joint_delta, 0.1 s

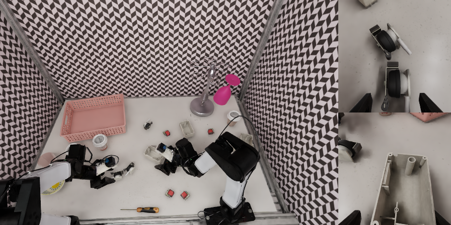R joints 32 101 24 40 -25 -17, 275 -50 25, 39 75 -54, 88 -47 -1, 80. L joints -5 83 32 -27 40 70, 225 177 37, 12 -66 -74, -98 -19 1, 55. Camera -147 -36 874, 64 -9 -76, -14 -99 0

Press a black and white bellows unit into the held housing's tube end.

R491512496556495519497 L500500500500500500499
